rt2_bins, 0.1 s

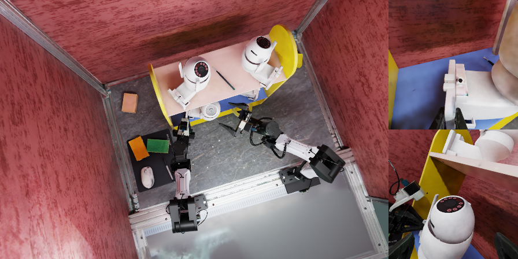R 358 17 303, 57 79 21, 70 -60 39, 90. L 415 184 188, 89 -41 -19, -42 -91 0, 9. Camera 186 209 1328, 14 -4 -99, -29 -96 0

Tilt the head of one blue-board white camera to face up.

0 132 135 130 128 128 128 2 128 128 129 128 127 127 255
